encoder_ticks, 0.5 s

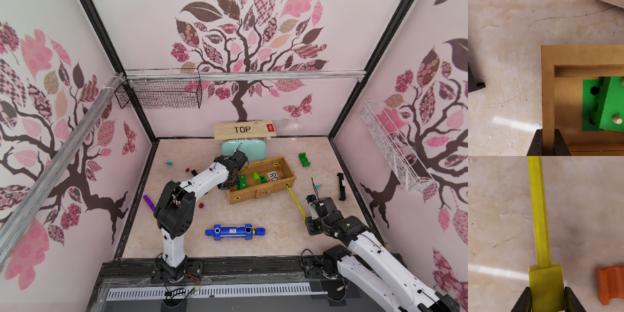R joints 22 39 27 -53 5 10, 160 -257 71, 41 8 -91, 18 -98 0, 30. L joints -36 109 86 -55 -15 -50, 351 103 99, 33 9 -94, 26 -97 0, 8. Camera -128 71 888, 64 -1 -77, -2 -100 -1
2294,2493,2351,1441,2100,2162,30,1641,3284,3021,1427,1876,1483,8

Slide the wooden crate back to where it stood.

2297,2495,2338,1439,2091,2143,24,1641,3285,3022,1426,1876,1483,0
